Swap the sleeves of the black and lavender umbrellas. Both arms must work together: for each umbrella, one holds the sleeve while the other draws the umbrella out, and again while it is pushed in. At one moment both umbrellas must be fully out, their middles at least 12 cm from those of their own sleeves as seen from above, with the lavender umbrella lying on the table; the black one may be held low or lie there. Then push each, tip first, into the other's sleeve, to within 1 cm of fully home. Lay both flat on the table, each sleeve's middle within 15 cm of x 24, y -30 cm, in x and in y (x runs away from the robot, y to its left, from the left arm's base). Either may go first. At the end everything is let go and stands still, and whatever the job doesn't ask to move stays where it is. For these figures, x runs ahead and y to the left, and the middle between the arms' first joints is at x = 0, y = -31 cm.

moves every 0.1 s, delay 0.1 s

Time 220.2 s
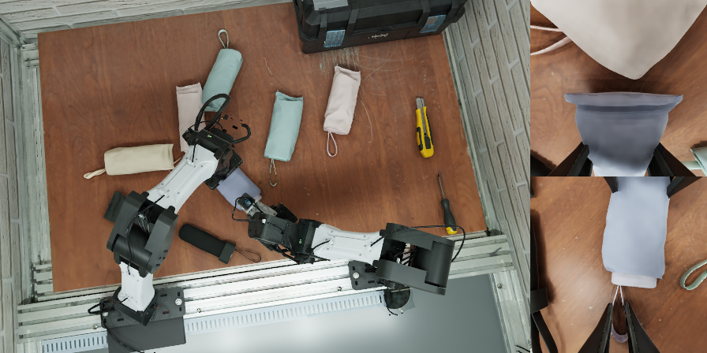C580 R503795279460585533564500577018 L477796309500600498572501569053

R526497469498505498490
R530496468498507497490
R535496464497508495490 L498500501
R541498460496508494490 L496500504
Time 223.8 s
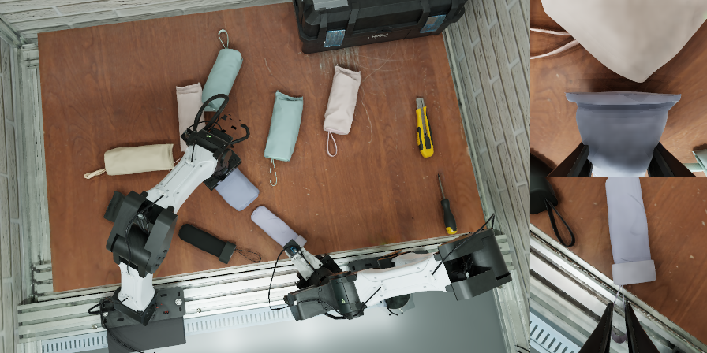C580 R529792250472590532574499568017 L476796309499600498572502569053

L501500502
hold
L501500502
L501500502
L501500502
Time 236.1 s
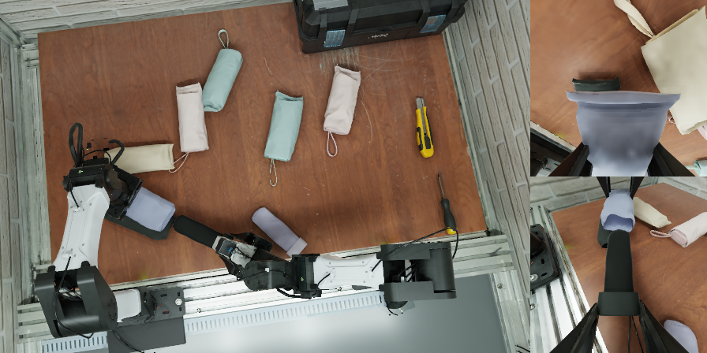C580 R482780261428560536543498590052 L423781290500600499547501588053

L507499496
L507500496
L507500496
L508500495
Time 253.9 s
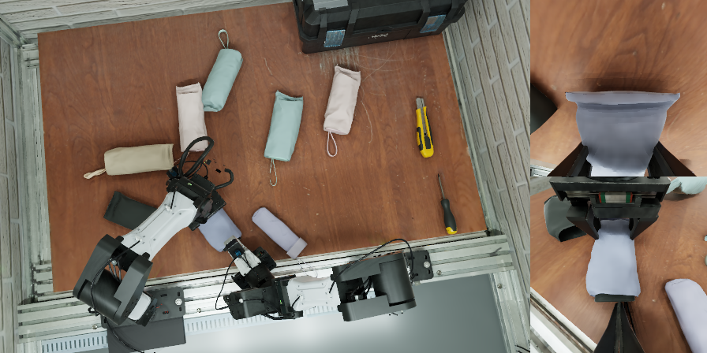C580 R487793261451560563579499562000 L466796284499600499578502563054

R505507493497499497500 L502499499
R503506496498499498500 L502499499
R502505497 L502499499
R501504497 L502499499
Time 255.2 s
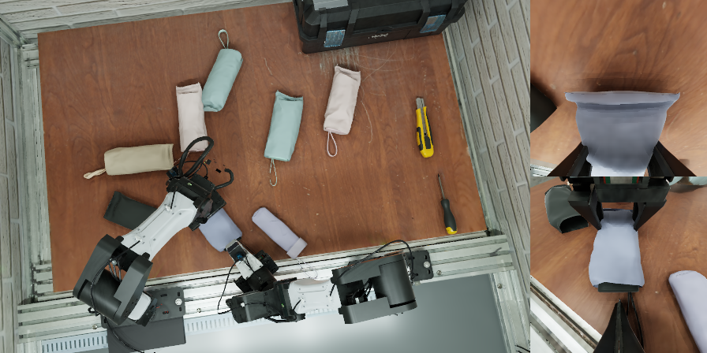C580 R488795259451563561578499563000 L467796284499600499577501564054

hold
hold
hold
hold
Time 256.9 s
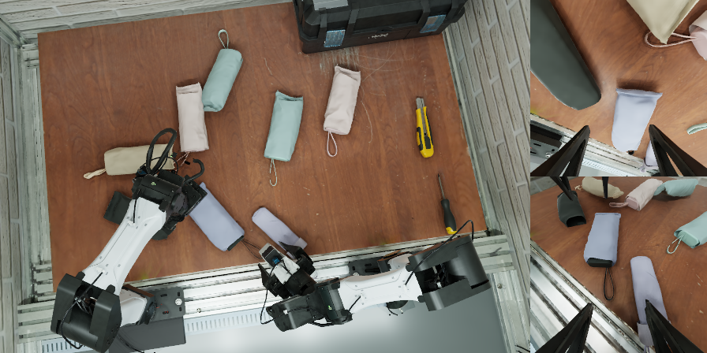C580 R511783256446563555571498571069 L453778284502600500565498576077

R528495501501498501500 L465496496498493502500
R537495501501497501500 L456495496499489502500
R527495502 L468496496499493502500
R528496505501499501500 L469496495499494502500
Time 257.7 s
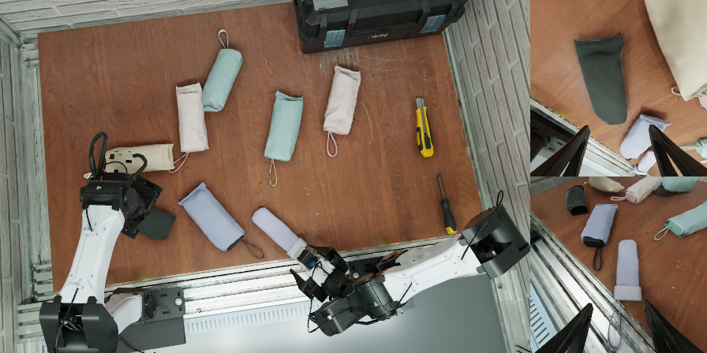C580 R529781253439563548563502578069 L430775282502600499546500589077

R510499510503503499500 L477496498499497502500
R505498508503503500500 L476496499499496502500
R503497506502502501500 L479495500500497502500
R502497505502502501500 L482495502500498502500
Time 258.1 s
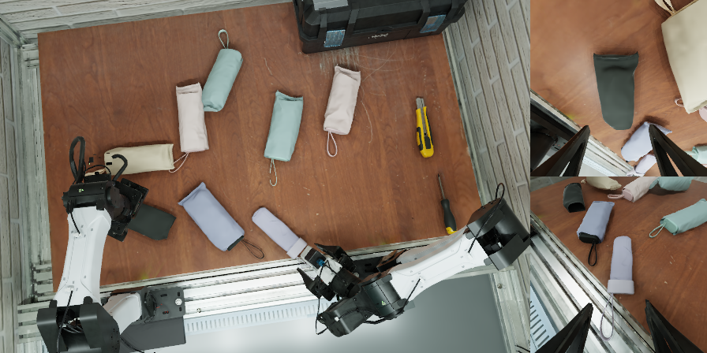C580 R531782254441564549564500577069 L425774280502600498540501591077

R501497505502502502500 L485495504
R500497504 L486494505501499502500
R500498503 L486494505
R500498502 L486495505501498502500
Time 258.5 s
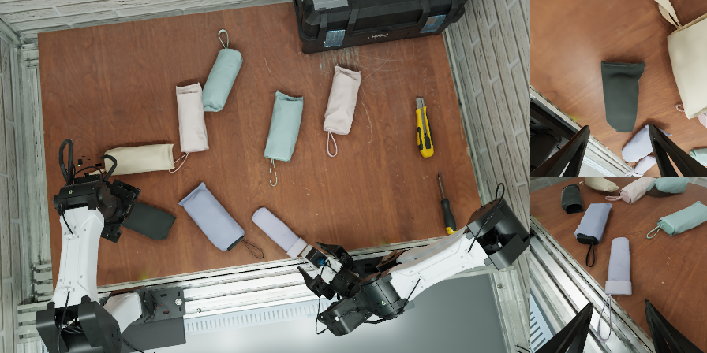C580 R531781255441562551565499576069 L421774280502600498538501592077

L486495505
L489495505
L492496505
L494496505
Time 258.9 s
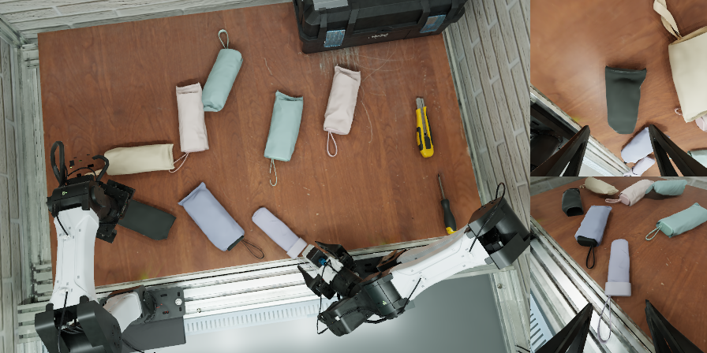C580 R531781255440562551565500576069 L420773280502600498537501593077

L494496505
L494497505
L494497506
L495498505
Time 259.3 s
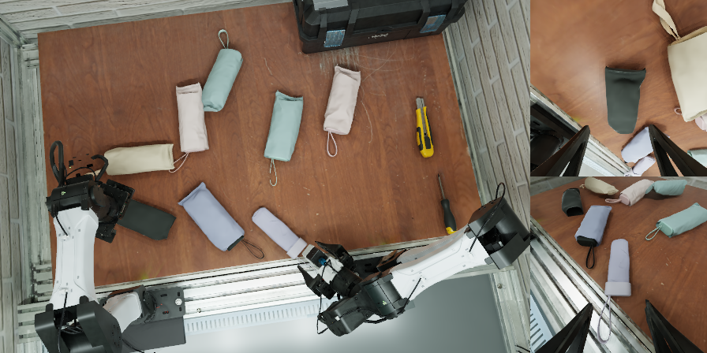C580 R531781255440562551565500576069 L419773280502600499537500593077

L496500502
L497501500
L498501500
hold
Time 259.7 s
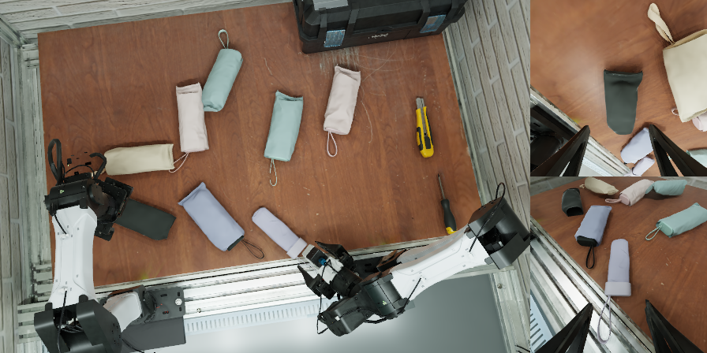C580 R531781255440562551565500576069 L419773281501600499537501593077

hold
hold
hold
R491509505500502499500 L502514502
R483518511500503499500 L505529504500502500500
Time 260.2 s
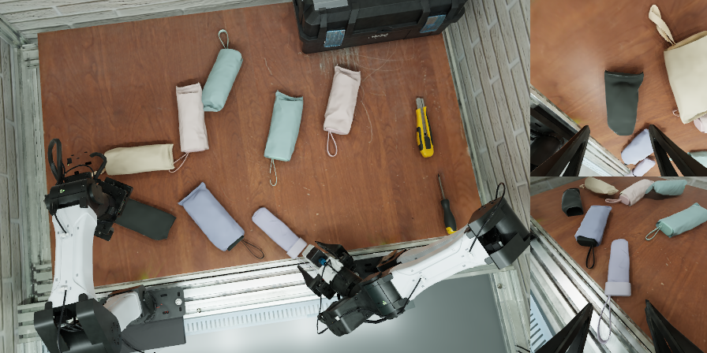C580 R531781256440562552565500576069 L418773281500600499537501593077

R482518511 L506532504
R483520501497499502500 L506535503500503500500
R482516492496496505500 L504531505502502500500
R484514491496496506500 L503528504
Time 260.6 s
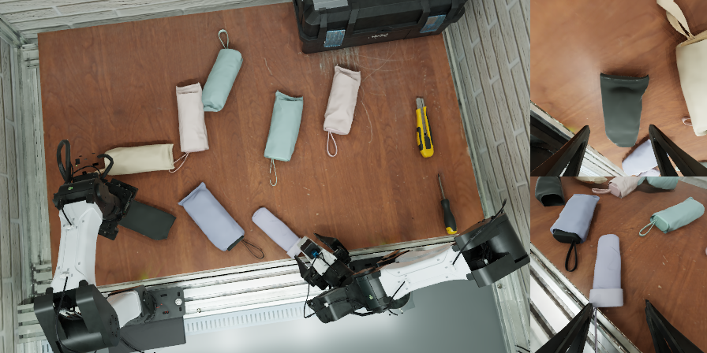C580 R529789260446563556569494572069 L419782282501600497539502592077

R487510493496497505500 L503526503
R488505494496498505500 L503522503
R492504495496499503500 L503520502
R493504495497499502500 L503518500
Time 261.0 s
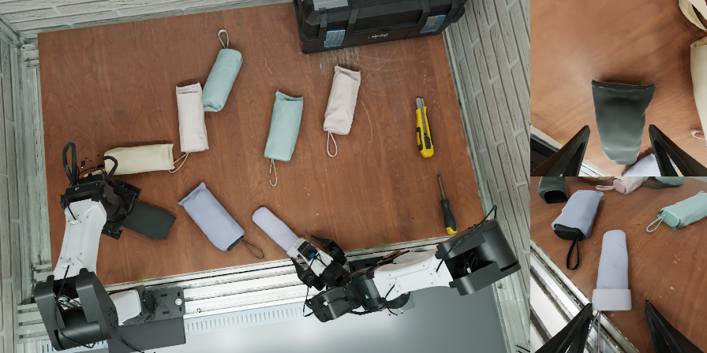C580 R528793260444562555568496573069 L419789282500600498539502592077

R494504495497498502500 L503516500
R495503496497499502500 L503513499
R495502496497499502500 L503513498
R494500496497499502500 L504513497
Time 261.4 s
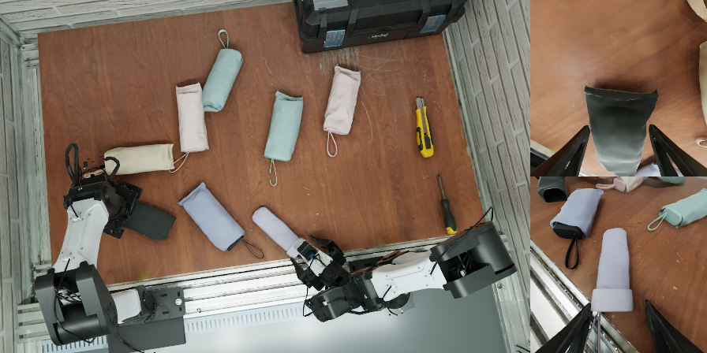C580 R528794260444562555568496573069 L419791283500600499539501592077

R494500496497499502500 L504514496
R495500496497499501500 L504512496
R496501496497499501500 L504509496
R496501497 L504506496
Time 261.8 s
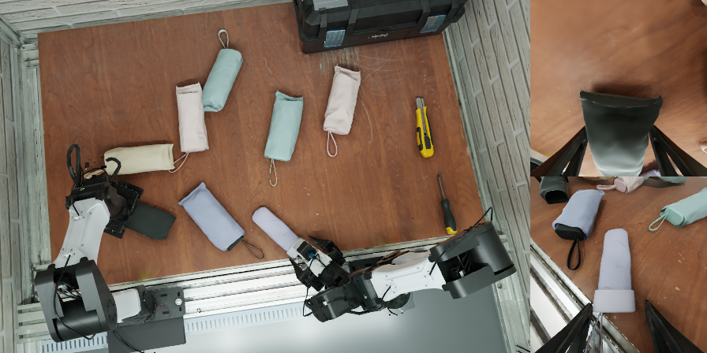C580 R527794259443562554568498573069 L419794283500600499539501592077

R497500498 L504506495
R498500498 L504506495
R499499499 L504506494
L504504495
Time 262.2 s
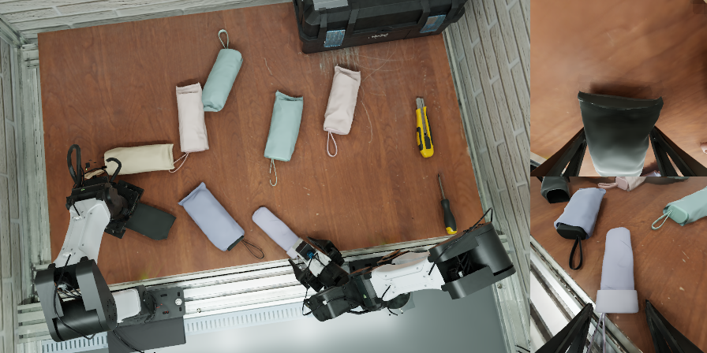C580 R527794259443563553567499574069 L419794283500600499539501592077

L502502498
hold
hold
hold
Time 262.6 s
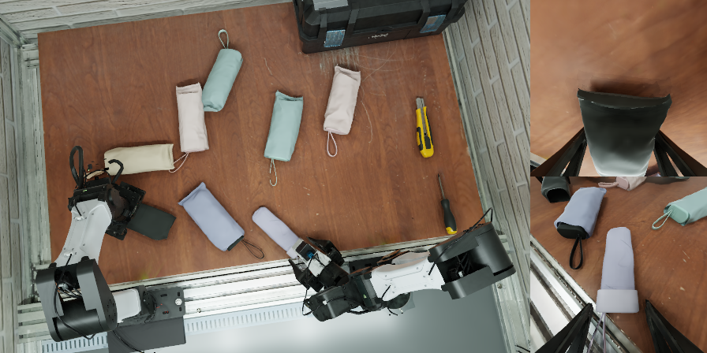C580 R526794259443563553567499574069 L420795282500600499540501592077

hold
hold
hold
hold
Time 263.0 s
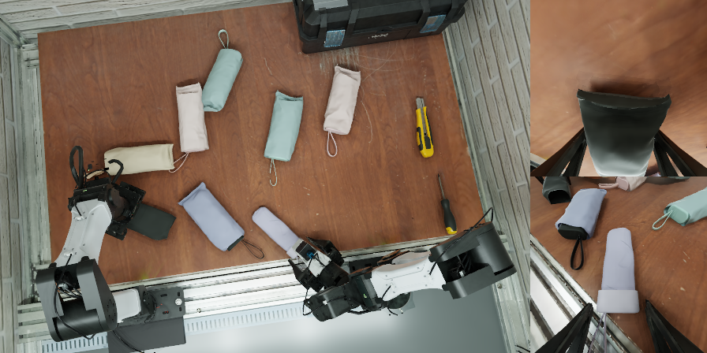C580 R526794259442563553567499574069 L420795282500600499540501592077

R500500500500500500471 L501500499500500500466
R500500500500500500471 L501500500500500500466
R500500500500500500484 L501500500500500500482
R500500500501500500489 L500500500500500500491
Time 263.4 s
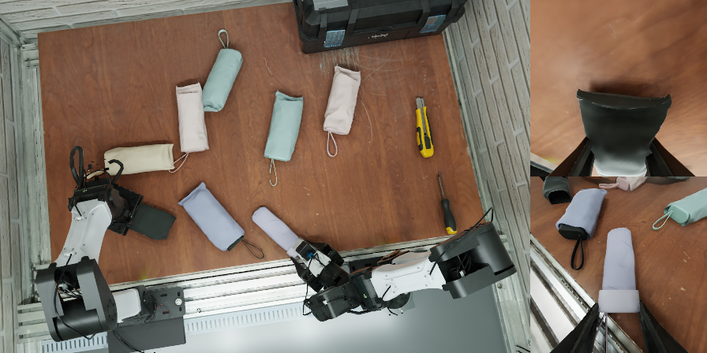C580 R526794259442563553567500574051 L420795282500600499540501592052

R500500500501500500489 L500500500500500500492
R500500500501500500489 L500500500500500500492
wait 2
R500497501 L500496500
R500493501 L500492500
R500483502 L500482500
R499473502 L500471500
R490463508498501506490 L504462504
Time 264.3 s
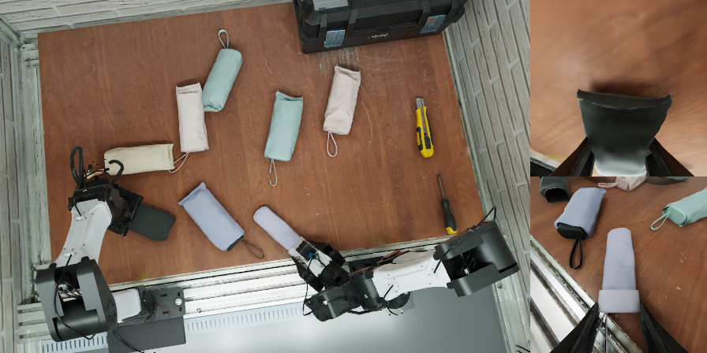C580 R527791259443563553567498574051 L420793281501600497540503592052

R484459515496501510490 L508459507502501500490
R488471514497500508490 L521470511501504500490
R491483505499498504490 L530480513499506500490
R491491497500496502490 L537487517499507500490
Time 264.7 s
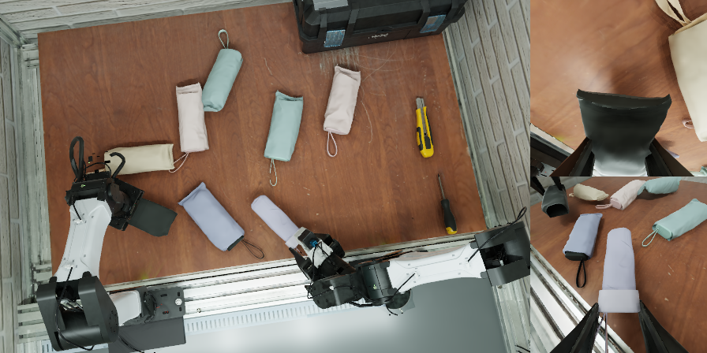C580 R525783264441561553570506571052 L426784285500600500546500589051

R491491495499497503490 L524492513
R490489496499498504490 L523494515499502500490
R489487497499499506490 L526494517500502500490
R490488498499499506490 L535494523500505500490
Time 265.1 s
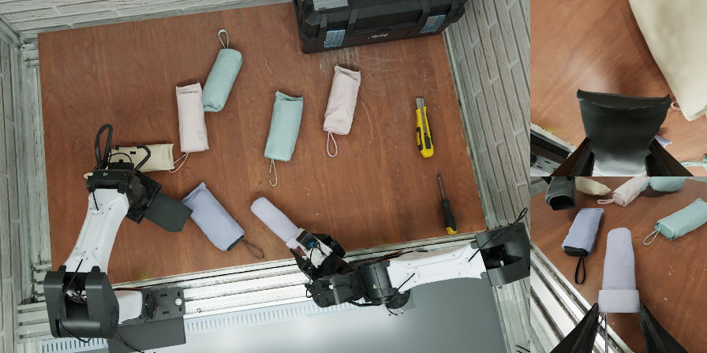C580 R525783263441562552568504573052 L437783291500600498553502585051

R492491498499500505490 L526494518501503500490
R494493499499500504490 L525495517501502500490
R496495499499500503490 L527494518501503500490
R498498500 L535494523501505500490
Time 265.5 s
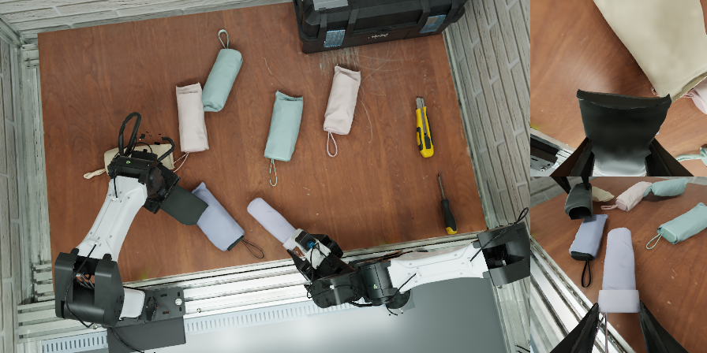C580 R523781263439560551567506574052 L447782296500600498559501581051

L526495518501504500490
L525495517500503500490
L527495517499504500490
L532495522500505500490
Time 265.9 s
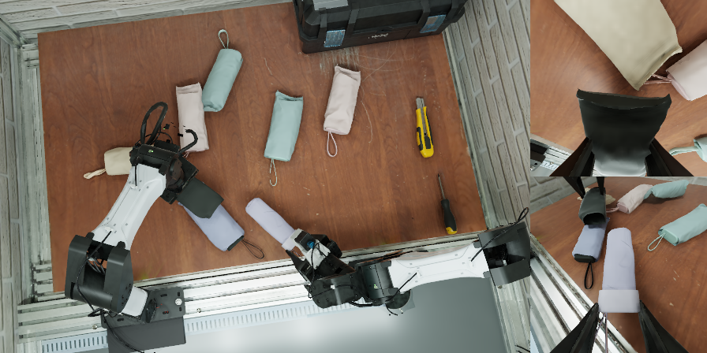C580 R523781262438560551567507574052 L455782301500600499563501578051

L527495516500504500490
L521496512500503500490
L517496510499502500490
L517496511499502500490
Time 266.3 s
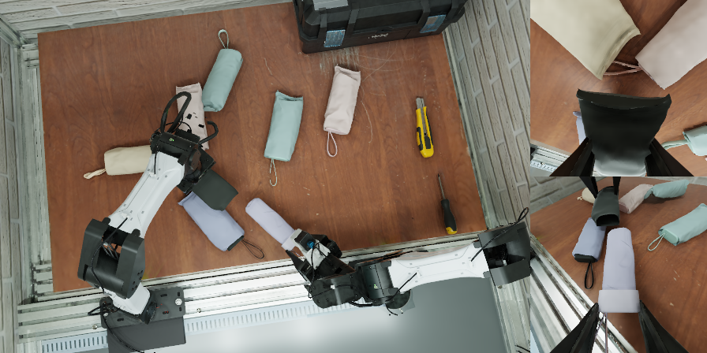C580 R523781262438560551567508574052 L464782306500600499568500573051

L516496510499502500490
L512496507499502500490
L509496506
L508497505
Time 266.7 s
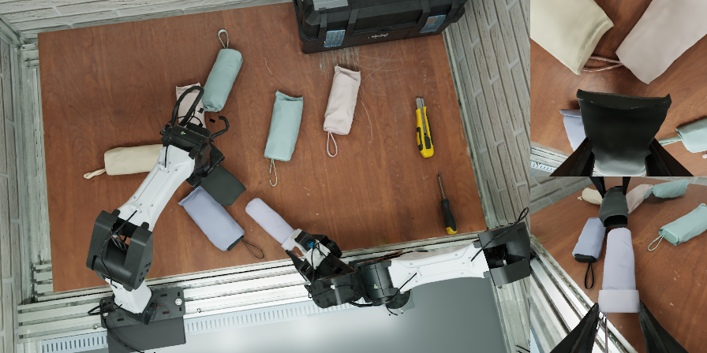C580 R523781262438560550567508574052 L468782309500600499570501572051

L509497505499501500490
L509497505
L509497506500501500490
L506497504
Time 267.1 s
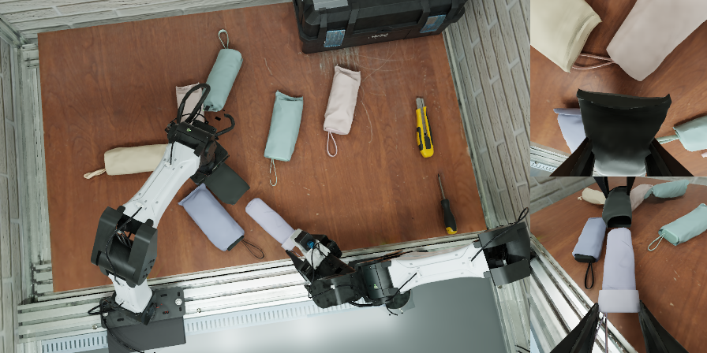C580 R523781262438560550567508574052 L470782310500600499571501570051

L503497503
L501497502
L501497502
L501497503
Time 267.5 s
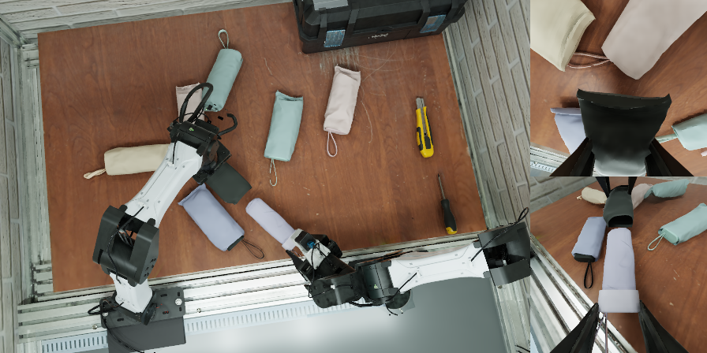C580 R523781262438560551567507574052 L471782310500600499571501570051

L501497503
L501498502
hold
hold
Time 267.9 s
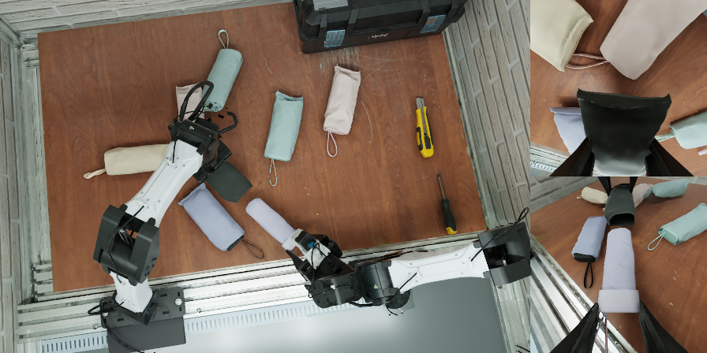C580 R523781262438560551567507574052 L471781310500600499571500570051

hold
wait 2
L501500498
L503500495
L504501493
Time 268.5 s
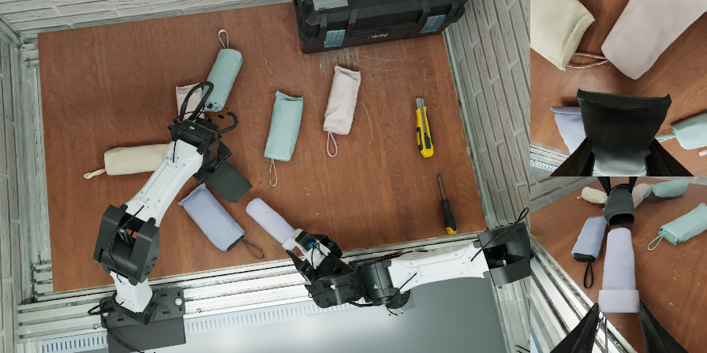C580 R523781262438560551567507574052 L472781310500600499571501570051

L504501492
L504501491
L504500491
L505499491
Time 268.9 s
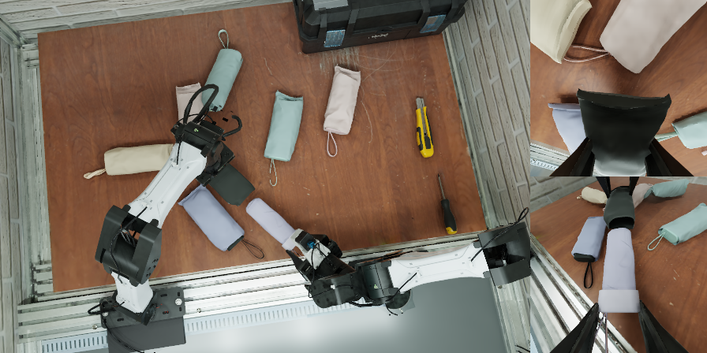C580 R523781262438560551567507574052 L473782308499600498571502570051

L503498493
L503497494
L504496494
L505496493
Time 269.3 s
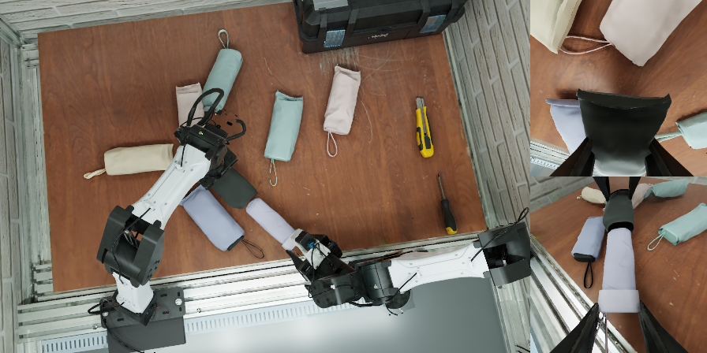C580 R523781262438560551567507574052 L475783306499600497571503570051

L504495494
L504494495
L505493494
R499498501503501503490 L504493495
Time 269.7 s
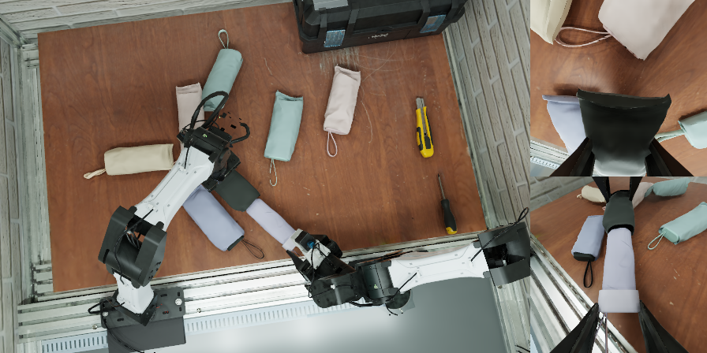C580 R523781262438560550567507574052 L477783305498600496571504570051

R498498501506500505490 L502493496
R498498503508501508490 L501493497
R497495504510502509490 L501493496
R494492506509503508490 L503493494502500498490
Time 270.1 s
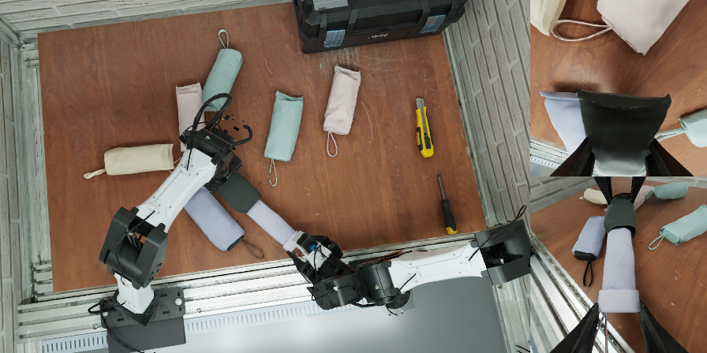C580 R524783262435556552565506575052 L477783304498600496571504570051

R492490508507503506490 L504493493
R492488508505503506490 L503494494
R491488508504503505490 L504495492
R490488508504504505490 L505495491501500498490
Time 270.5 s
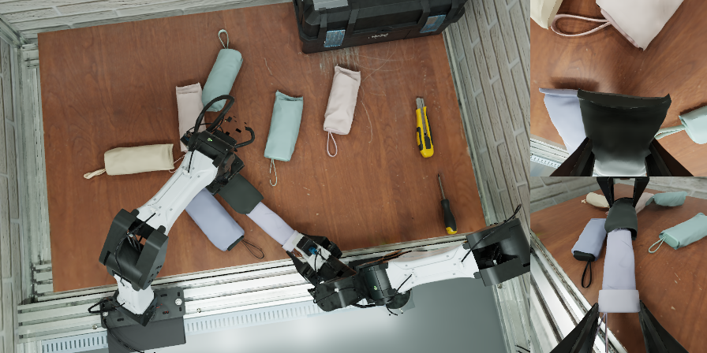C580 R523783262435554553564502577052 L478783303499600497571503570051

R489487508503504505490 L505495491
R489486508503504504490 L506495491
R488486508502504503490 L505495491500500498490
R487485508502504503490 L505495491
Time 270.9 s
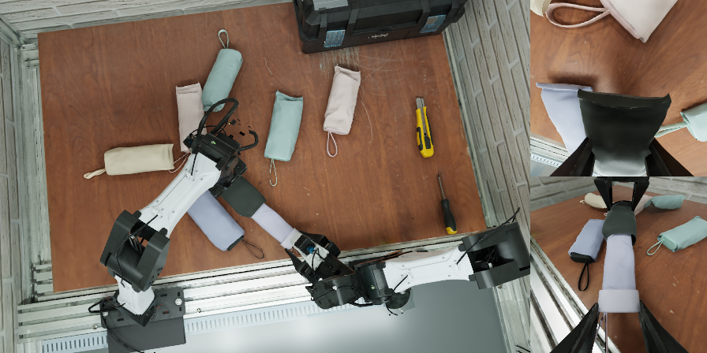C580 R522784264436553556566499575052 L480783301499600496571504570051

R488485505501503504490 L503495493
R489486503501502505490 L500495494
R490486502500502506490 L500495495
R490486502500502506490 L499495495
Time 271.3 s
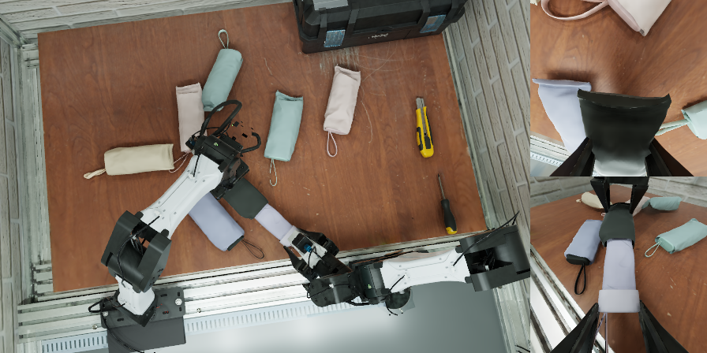C580 R521783265438554557566498575052 L481783301499600496571504570051

R490487502500502506490 L500495496
R491488502500502505490 L500496498
R492489501500502504490 L500498499
R494492501500501503490
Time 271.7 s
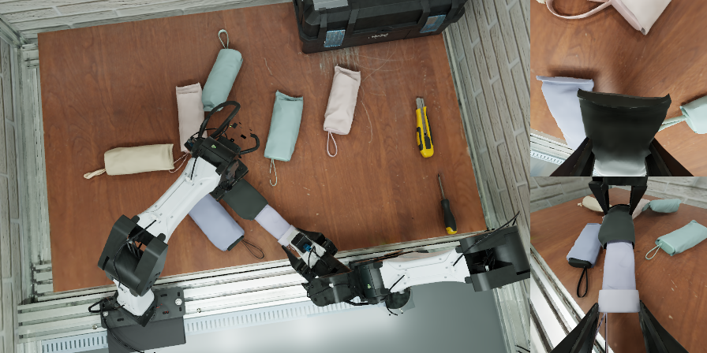C580 R520782265437552557567499574052 L481781300501600497571502570051

R496493501500501503490 L500502499
R497494501500501503490 L500503499
R497494501500501503490 L500503499
R497494501500501503490 L500502499
R497494501500501503490 L500502499
R497494501500501503490 L500502499
R497494501500501503490 L500502499
R497495500 L500502499
R498495500 L500502499
R498495500
R498496501
R498496501
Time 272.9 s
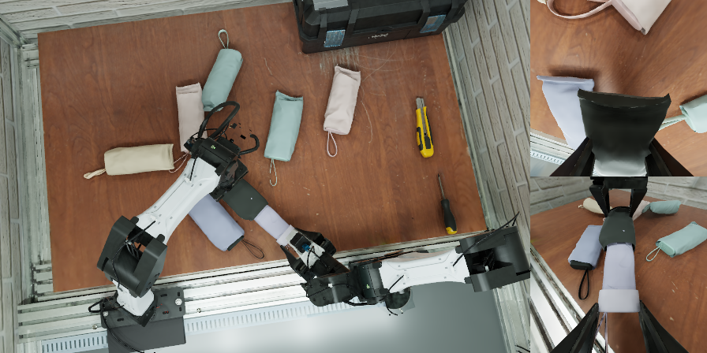C580 R519781265436552557567500574052 L481781300501600497571502570051

R499497501
R499498501
hold
hold
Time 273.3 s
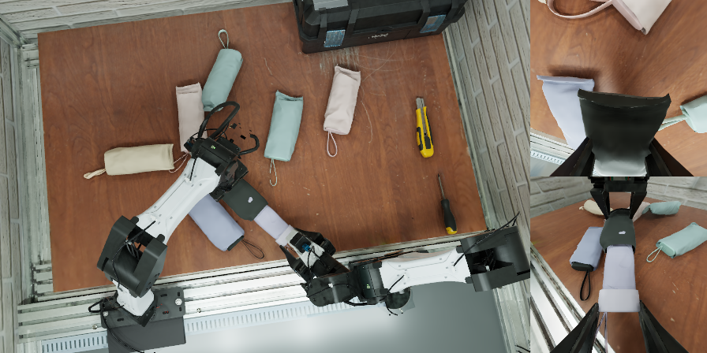C580 R519780265436551557567501574052 L481781300501600497571502570051

hold
hold
R499499503 L503501497499501499490
R496499504502501499490 L506501494
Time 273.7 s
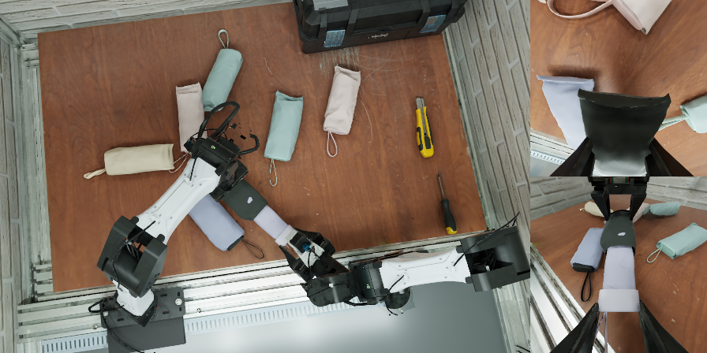C580 R519780266436551557567501574052 L481781300501600497571502570051

R496499504 L506501494
R494498504 L506501491498501499490
R494498506502501498490 L506500490
R497501504502500497490 L504499492
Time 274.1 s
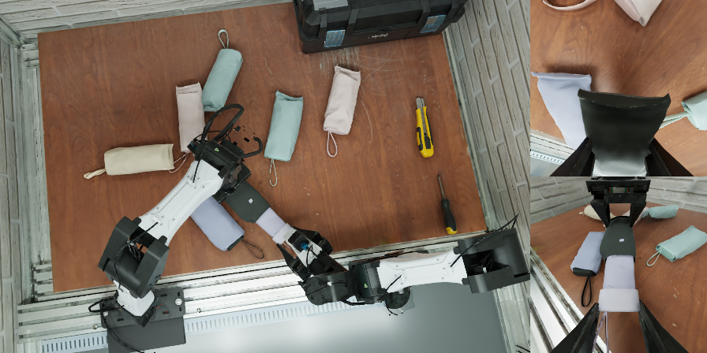C580 R516778267436549559568501573052 L483782298501600497573501569051

R497502504502500497490 L504499491
R497503504501499497490 L504498491498499499490
R496502505 L505498490497499499490
R495501504500500498490 L506498488497500499490
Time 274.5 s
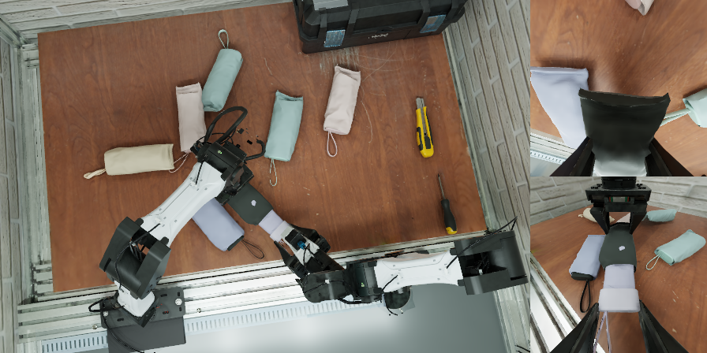C580 R516778268437549560569500573051 L485782298502600497572501569051

R493499504499500500490 L507498484496501498490
R492498504 L509498481494501498490
R493497503499500502490 L508497481494501497490
R492495504 L509496480493501497490
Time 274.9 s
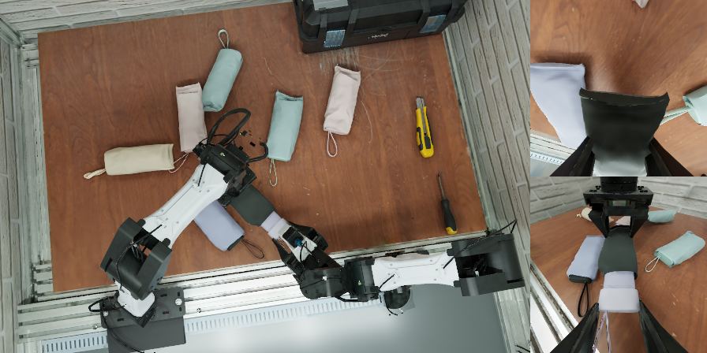C580 R514778269437549561569499572051 L486782296502600497572500569051

R490494504500501503490 L511497478493502496490
R490494504500501503490 L510496478493502496490
R489493505499501504490 L511496477492502496490
R489491506499501504490 L512495477492501496490
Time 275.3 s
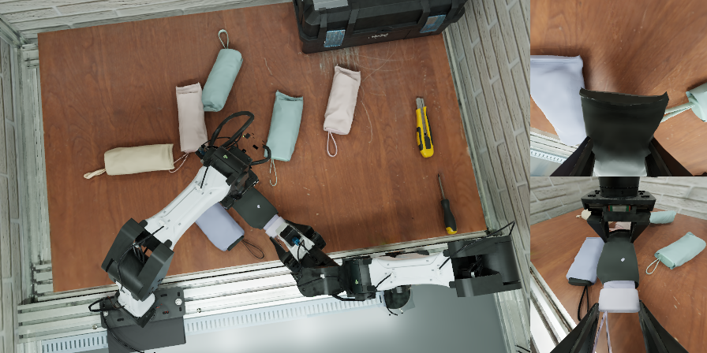C580 R513778270437548561569499572051 L487783295503600496573501568051

R490491506499501504490 L512495478493501496490
R488489507499501504490 L514495476492502496490
R486488508498501504490 L516495474492502495490
R484487509498501504490 L517495472492502495490
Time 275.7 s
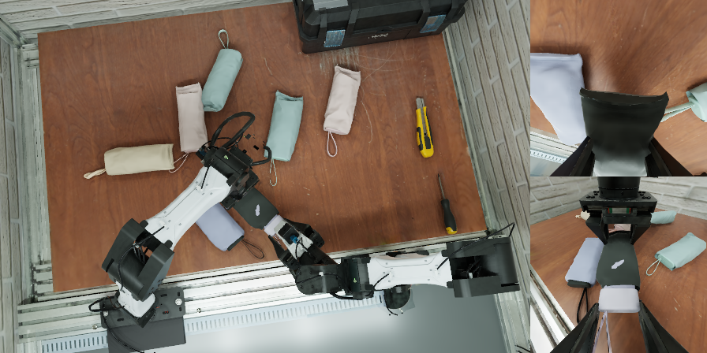C580 R512777272438550561569499572051 L487783295502600497572501569051

R483486509498500504490 L519495471492502495490
R483486509498500503490 L522495468492503494490
R482485509497500504490 L524494466491503493490
R482485508498501505490 L526494465490503492490
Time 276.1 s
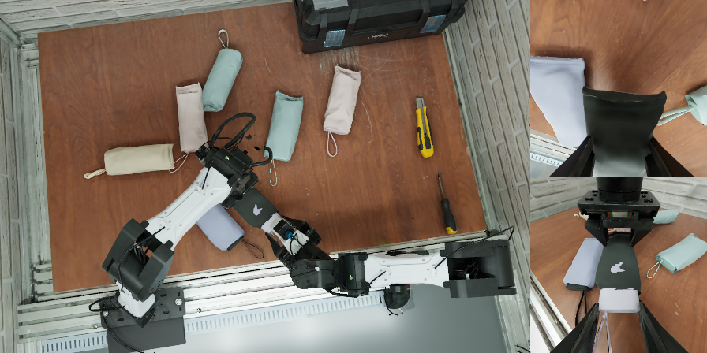C580 R510777273439552560569498572051 L487783295500600499571501570051

R483485508498501506490 L527493464490503492490
R485485507499501506490 L528493464489504491490
R486485506499501507490 L527492465489504490490
R489488504498501506490 L524493469490503491490
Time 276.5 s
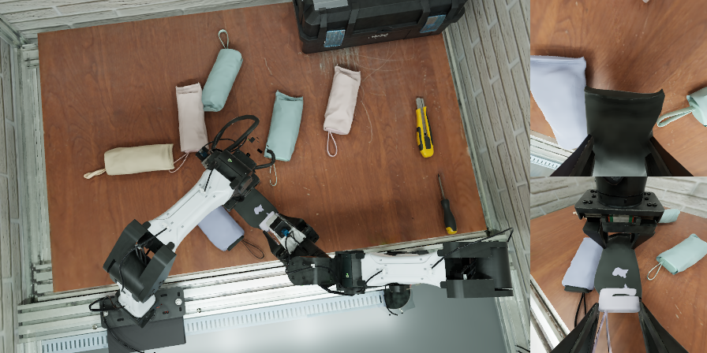C580 R509777274440553560569498572051 L487783295498600500571502570051

R491491503498500504490 L520492473491503492490
R493494501498500503490 L516492476492502493490
R495497500497499502490 L513492480493502494490
R497500499497499500490 L510492483494501495490
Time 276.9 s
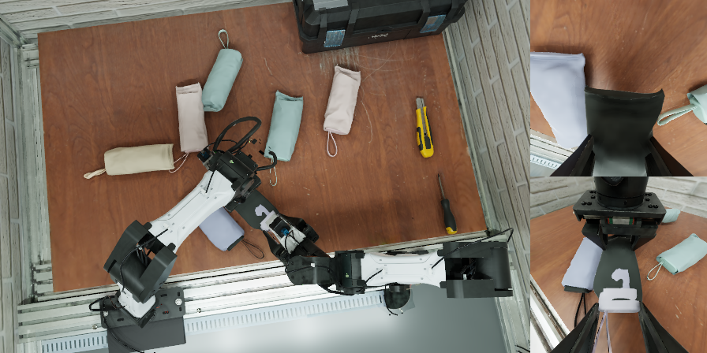C580 R509777274440553559569498572051 L488783294498600500571501570051

R499502498497498499490 L507492486495501496490
R501505497497498498490 L505492489496501496490
R502507496496497497490 L503492491497500497490
R504509495496497495490 L501492493498500498490
R506511494496497494490 L499492496499500499490
R507513493496496493490 L497492498500499499490
R508514493496496493490 L496492498
R507514493496496493490 L496492498
